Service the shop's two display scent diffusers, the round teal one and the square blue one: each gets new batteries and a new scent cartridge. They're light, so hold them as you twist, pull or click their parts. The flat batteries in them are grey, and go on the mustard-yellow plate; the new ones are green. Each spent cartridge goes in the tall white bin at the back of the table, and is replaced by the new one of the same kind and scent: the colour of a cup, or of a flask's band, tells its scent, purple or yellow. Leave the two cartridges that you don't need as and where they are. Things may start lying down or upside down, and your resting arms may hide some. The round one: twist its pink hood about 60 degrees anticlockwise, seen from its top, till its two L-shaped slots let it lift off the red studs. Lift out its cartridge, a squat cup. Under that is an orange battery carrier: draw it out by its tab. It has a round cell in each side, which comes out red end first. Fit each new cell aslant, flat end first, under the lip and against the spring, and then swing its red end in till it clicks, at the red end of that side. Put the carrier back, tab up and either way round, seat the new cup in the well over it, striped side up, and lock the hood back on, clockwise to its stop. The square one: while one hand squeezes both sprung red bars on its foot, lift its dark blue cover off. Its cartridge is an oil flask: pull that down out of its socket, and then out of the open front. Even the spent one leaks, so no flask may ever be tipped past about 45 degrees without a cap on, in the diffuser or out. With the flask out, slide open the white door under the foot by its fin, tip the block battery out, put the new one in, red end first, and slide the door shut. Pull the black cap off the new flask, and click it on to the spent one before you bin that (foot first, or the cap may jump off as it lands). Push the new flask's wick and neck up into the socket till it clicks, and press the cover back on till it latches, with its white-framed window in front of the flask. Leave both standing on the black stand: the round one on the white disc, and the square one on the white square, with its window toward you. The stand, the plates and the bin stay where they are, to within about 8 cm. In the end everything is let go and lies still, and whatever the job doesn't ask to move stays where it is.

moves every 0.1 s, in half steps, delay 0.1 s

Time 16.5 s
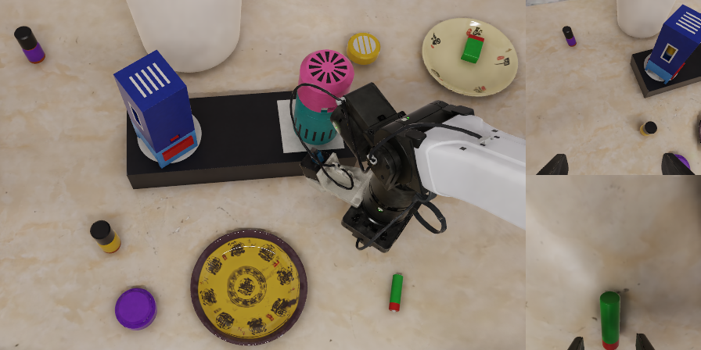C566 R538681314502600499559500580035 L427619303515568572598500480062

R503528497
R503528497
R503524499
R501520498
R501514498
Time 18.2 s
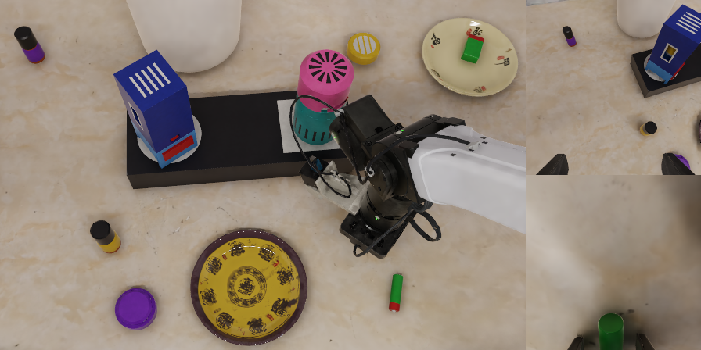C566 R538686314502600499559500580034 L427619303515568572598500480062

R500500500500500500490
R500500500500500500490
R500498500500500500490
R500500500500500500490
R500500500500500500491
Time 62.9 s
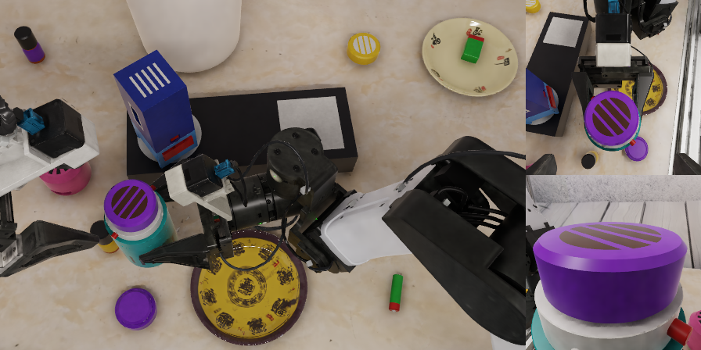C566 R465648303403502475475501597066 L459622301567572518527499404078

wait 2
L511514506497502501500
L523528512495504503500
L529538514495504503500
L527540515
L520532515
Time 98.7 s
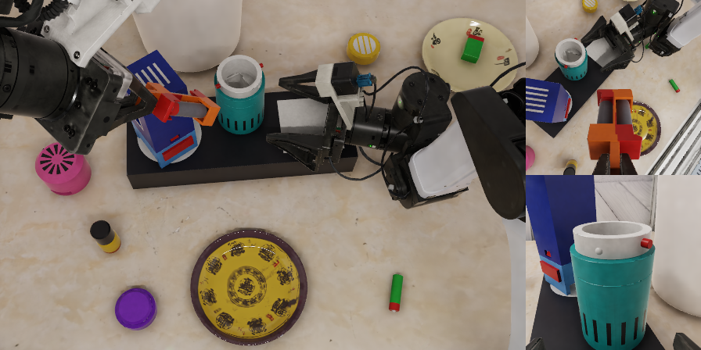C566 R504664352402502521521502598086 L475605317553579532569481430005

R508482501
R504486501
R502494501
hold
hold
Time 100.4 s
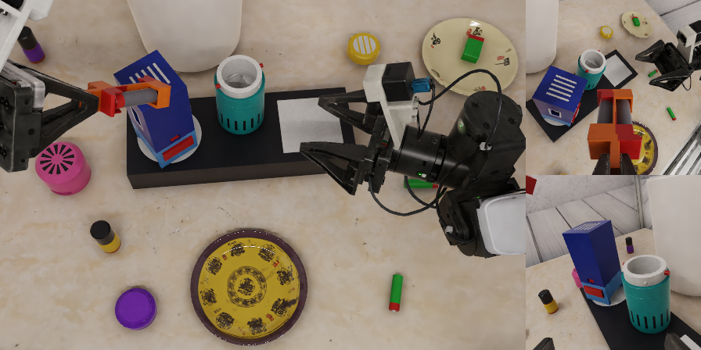C566 R515643335407508535536522590074 L462607318563561547575466444005

R509498478437532492500 L534502526521474448496
R506510477434530491500 L539500528523472449496
R505518478430532490489 L540496532523470449496
R504516482432532490489 L539492534526466447496
R502502486435532491474 L539494536526464446496
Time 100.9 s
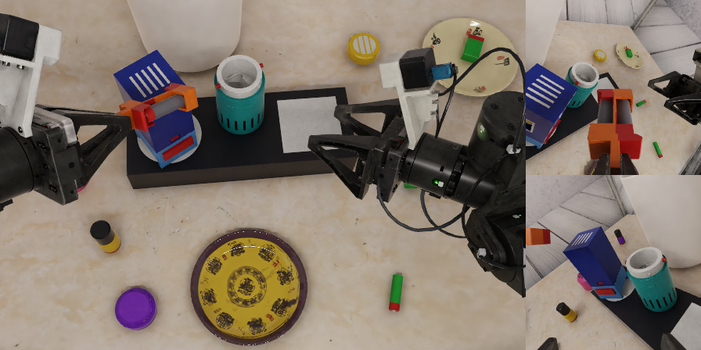C566 R517635329414522547551546573067 L468617319568541560572449453005

R504492489438532490479 L539492534526462446496
R504492489440534491482 L543492535527460444496
R504492487440534491492 L548492535528458442496
R505498485444530490491 L552496534526460446496
R506500487450528492494 L551492530525462449496
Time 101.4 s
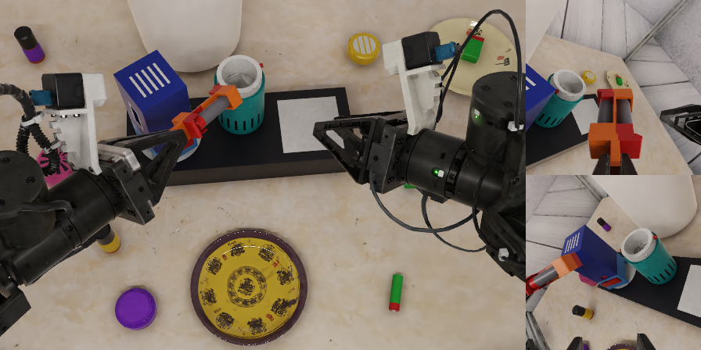C566 R517630326423537551562562548036 L479627321566523571566437459005

R506500489456524492500 L548478528526464452496
R502496488461522491500 L548474522526466454496
R499490491463522492500 L547480518523470457496
R496488492465520493500 L548486514519474460496
R497498497471516493500 L532472513518478464496
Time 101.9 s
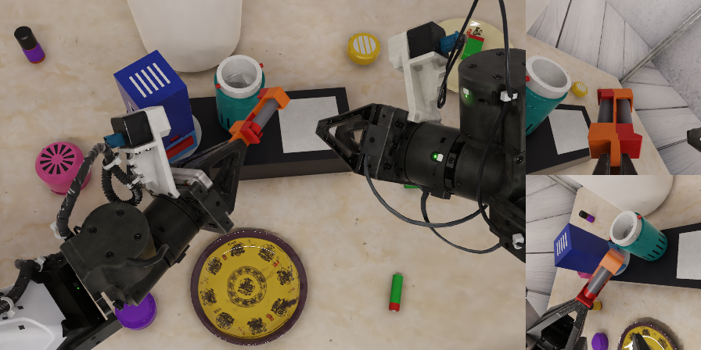C566 R517626324431553550568570520031 L495638324557507582561429464005

R496500499466520493500 L511452510517482468496
R492496498461522491500 L494446506515486473496
R480490508454526491500 L491456503510490482496
R474490515452528493500 L496474501506494489496
R475506519456524492500 L498484499502496492496
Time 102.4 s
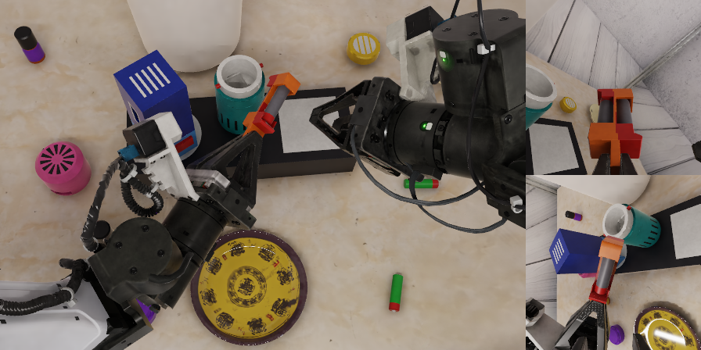C566 R515622324438564545570571497031 L498635326551496586555425463005

R480520517465520491500 L500484500502496492496
R485522514473516491500 L501486498502498494496
R486516512480512491500 L503492499
R483508513485508493500
R483506513489506494500
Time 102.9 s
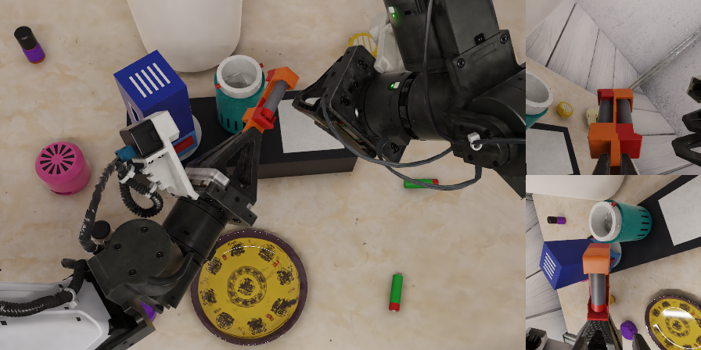C566 R512624328444573539570567475031 L498633326550493587554424463005

R483508513489504494500
R482508515489504494500
R484506511492504493500
R487506506494502494500
R491506501497500495500
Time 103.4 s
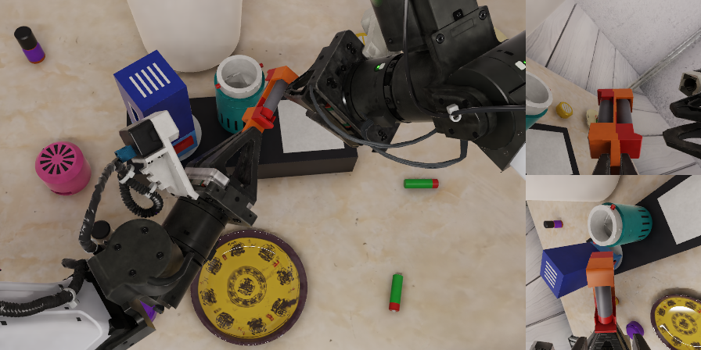C566 R510624330446575537569565469031 L498633326550493587554424463005

R492506504
R492506504
R492506504
R492504504
R495502503
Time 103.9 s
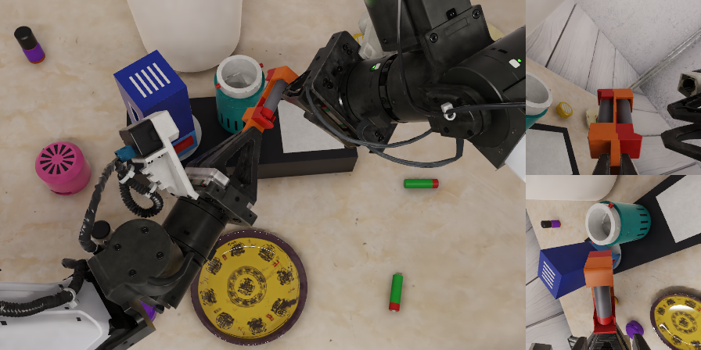C566 R509624330447576536570564468031 L498633326550493587553424463005

hold
hold
hold
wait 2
R491506508501496498500
R484512516503494499500
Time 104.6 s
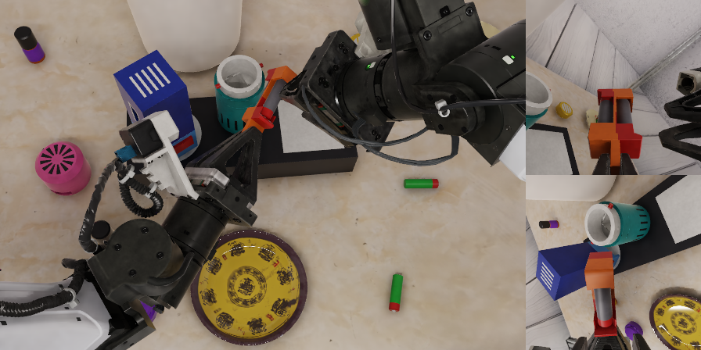C566 R509625330447577536571563468031 L498633326550493587553424463005

R485512514503494499500
R485514514
R482510515
R480510517506496502500
R485508514
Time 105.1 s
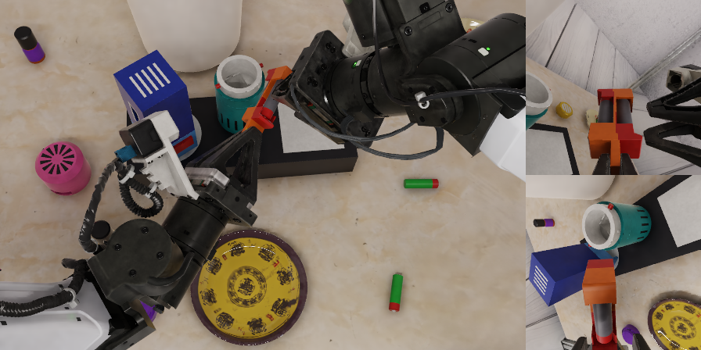C566 R506628332448578534573562470031 L498633326550493587554424463005

R487506513
R487506513
R487510515
R485514514
R488512511
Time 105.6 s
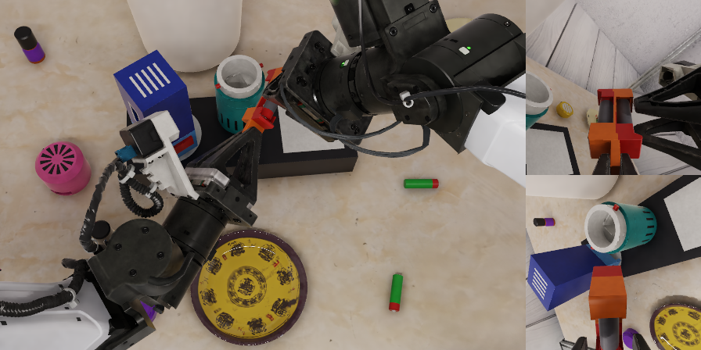C566 R504629334448578534573562471031 L498633326550493587554424463005

R493508508
R496506505
R498508506
R499508504
R499508504
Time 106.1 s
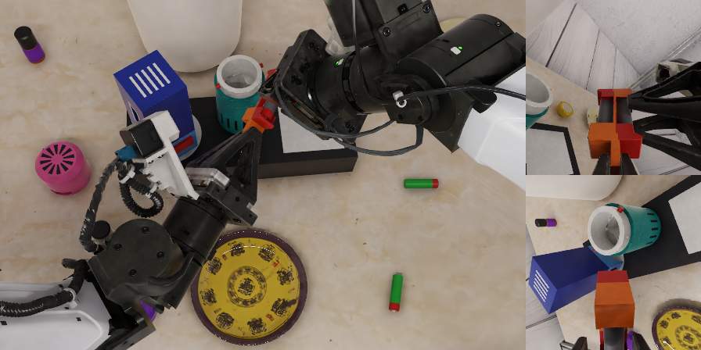C566 R503630335447577535573562472031 L498633326550493587554424463005

R499510502
R500510500
R503508499
R500504500
hold
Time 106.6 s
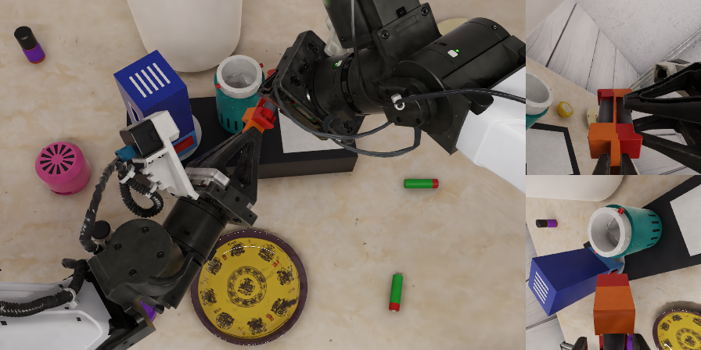C566 R503630335447577536573563472031 L498633326550493587554424463005

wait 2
R502502501498502499495
R500502500498502499495
R501502498498502499490
R501500498500500500490
R501498498500500500490
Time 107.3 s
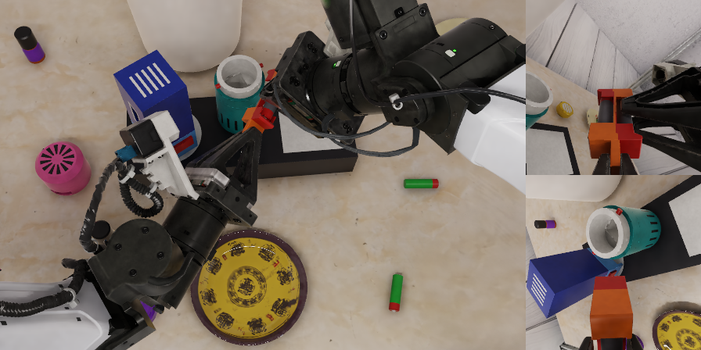C566 R503631335447577536573563472020 L498633326550493587554424463005

R501498498500500500491
R501498498499500502493
R501498498499500502494
R501498498499500502495
R501498498499500502495
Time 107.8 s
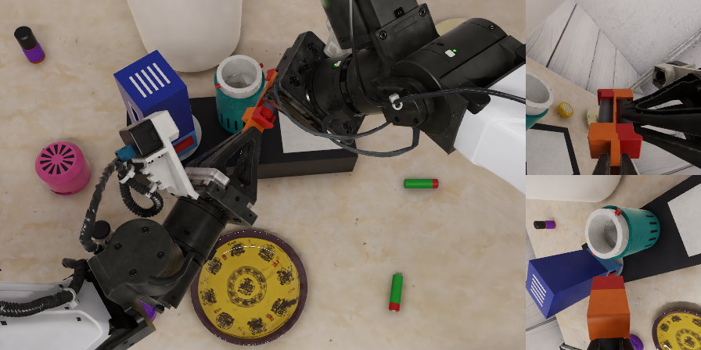C566 R503631335448577536573562471013 L498633326549493587554424463005

R501498498499500502505
hold
hold
hold
R501496498
R501496498
R501496498
R500496500
R501496498
R499496497
R499496497
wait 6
R501498498493492502500
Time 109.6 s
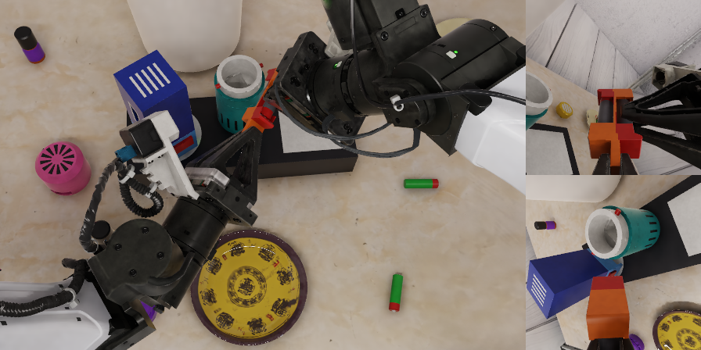C566 R503631335447577536572563471013 L498633326549493587554424463005

R503496499485486506500
R499494496479478508500
R497494495474472508500 L497502501
R496498494474472508500 L495506503
R497498495474472508500 L495506503
R499500497476472509500 L497506501
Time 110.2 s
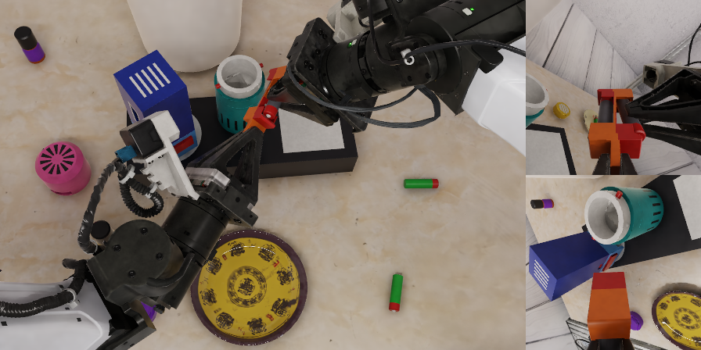C566 R504629334440578520572563470013 L498633326550492586553424462005

R499500497476470509500 L497506501
R503500499476472509500 L497506501
R503498499476472509500 L497504501
R501500498483478507500 L500504500
R501500498492484506500 L501504498
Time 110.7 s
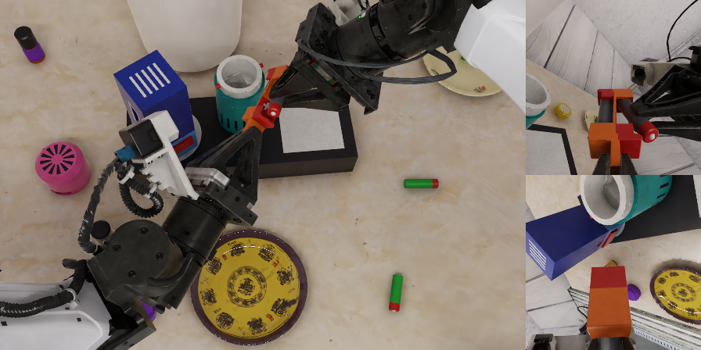C566 R504628334434575498572562470013 L498633326549492587553424463005

R497500491499492502500 L501504498
R494498485502496501500
R496496480504500499500
R499492477507502498500
R498488480507502498500 L498494499
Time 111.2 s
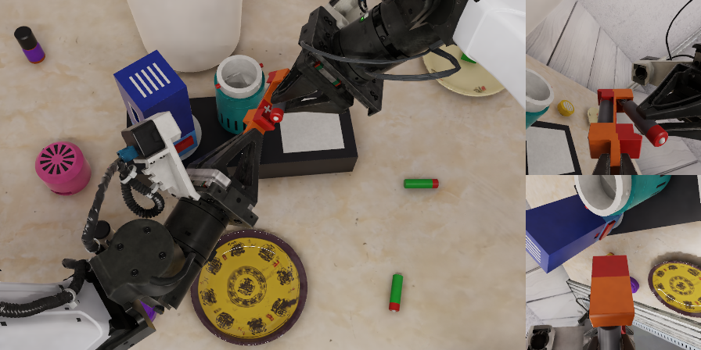C566 R505629332433574494572563470013 L498634326550494587554424464005

R499488489507502498500 L498492499
R504494495506504496500 L498492499
R508498496504504495500 L498492499
R508496494504504495500 L498492499
R509492492504502495500 L498492499
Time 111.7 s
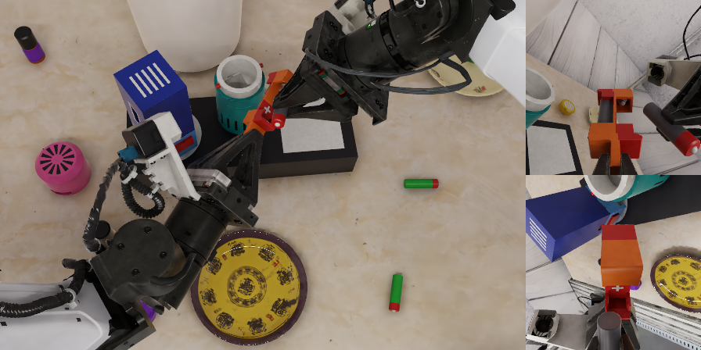C566 R505625329433574498571564471013 L498634326550495587555424464005

R506496494504502495500 L499492497
R504502495 L498494499
R503508497
R503510499
R503508499
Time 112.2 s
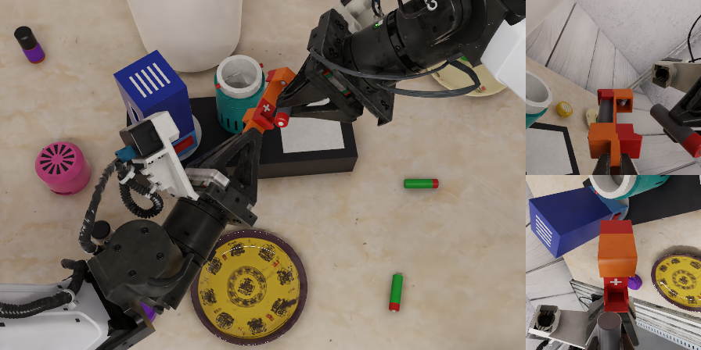C566 R506623328433574500571564472013 L498633326550493586554424463005

R502508501
R501506498
R501506498
R501504498
hold
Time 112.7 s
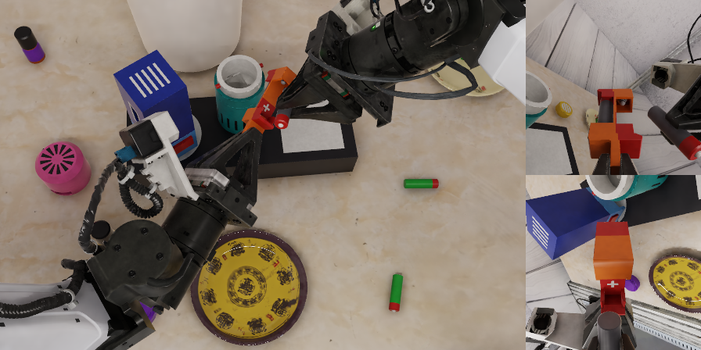C566 R506624328434575500572563472013 L498633326550493586553424463005

hold
hold
R499528485499496489500 L475490500
R497554470501492479500 L448478500
R496566461502490473500 L433470499
R498566461507488473500 L428468502
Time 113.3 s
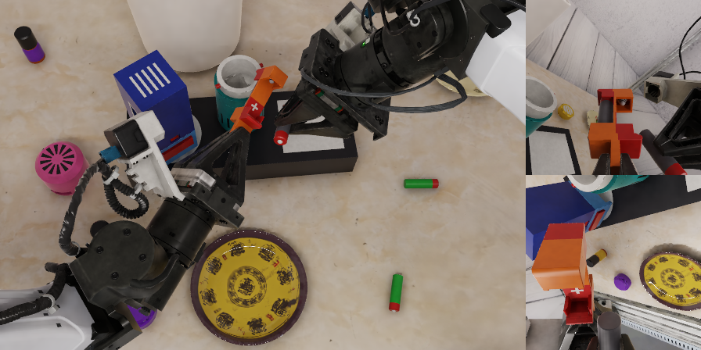C566 R506628325438578498575559472013 L494632325550493586553424463005

R500562468513488473500 L434480502496504505496
R502556475514490475500 L441496500493506508496
R499560477515490473500 L441498500491506510496
R497564476516490471500 L442500498491508510496
R499562479515490473500 L446504499489508509496
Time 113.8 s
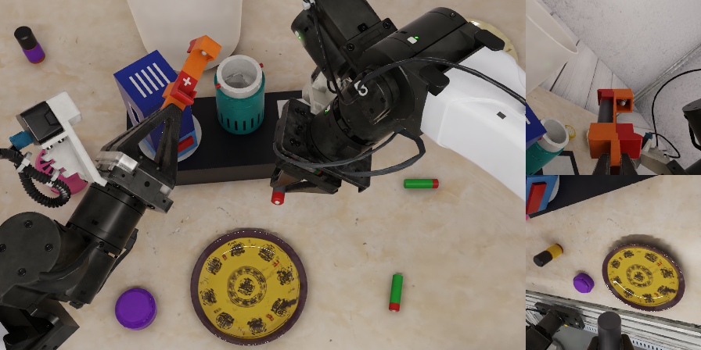C566 R505644314456590492589541480013 L476620325547487588551424461005

R499564477513490473500 L473516499489508509496
R499566479513492473500 L500532500486510510496
R498564480511494472500 L515540501486510510496
R497570476510494470500 L512534502489506509496
R499578477509494467500 L507524504492504506496
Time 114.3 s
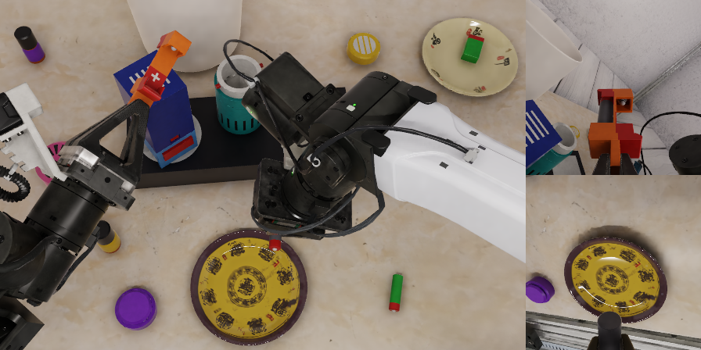C566 R504656306472596493596527491013 L470618325548488587552424461005

R501582477506496468500 L505520504492502504496
R504586476507496466500 L503516505492500504496
R502580480507496471500 L501510504
R502574482507496473500 L499504502
R504558489507498479500 L499496502
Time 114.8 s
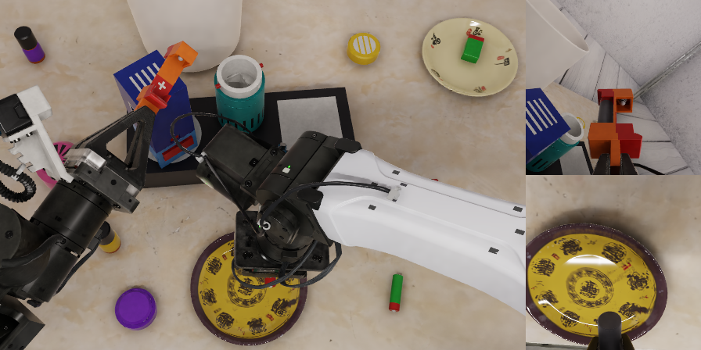C566 R503670297491600495600509500013 L471622325550494586553424464005

R506550500506502483500 L499492502
R506546506506504489500 L499492502
R506546508503504491500 L499490502
R507544504502502492500 L499490502
R505538504502502492500 L499490502
